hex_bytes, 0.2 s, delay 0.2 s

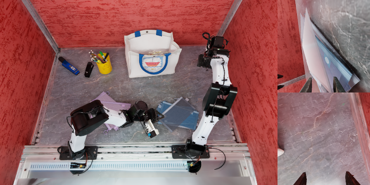R 384 822 623, 9 89 46, 98 0 -20, 56. L 119 937 329, 88 46 10, -46 89 -6, 30. Camera 982, -1 88 47, 100 1 0

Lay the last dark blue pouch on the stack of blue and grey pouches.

80080080080080080066F81883A6B37E080F813A4D
